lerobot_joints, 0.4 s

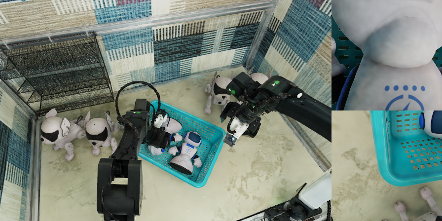R joints 23 95 91 -75 0 -105, 313 -178 174, 16 7 -99, 79 59 17, 85. L joints -21 123 97 -53 23 18, 400 80 49, 0 -42 -91, -66 -68 31, 74. Camera 35 182 823, 54 -19 -82, -32 -95 1
{"right_j1.pos": 22.6, "right_j2.pos": 94.7, "right_j3.pos": 91.1, "right_j4.pos": -75.5, "right_j5.pos": 0.4, "right_j6.pos": -104.7, "right_grip.pos": 92, "left_j1.pos": -21.1, "left_j2.pos": 123.1, "left_j3.pos": 97.3, "left_j4.pos": -53.4, "left_j5.pos": 23.0, "left_j6.pos": 18.4, "left_grip.pos": 80}

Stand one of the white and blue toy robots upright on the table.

{"right_j1.pos": 22.6, "right_j2.pos": 94.7, "right_j3.pos": 91.1, "right_j4.pos": -75.5, "right_j5.pos": 0.4, "right_j6.pos": -104.7, "right_grip.pos": 93, "left_j1.pos": -21.0, "left_j2.pos": 121.2, "left_j3.pos": 97.5, "left_j4.pos": -52.9, "left_j5.pos": 22.9, "left_j6.pos": 18.6, "left_grip.pos": 36}
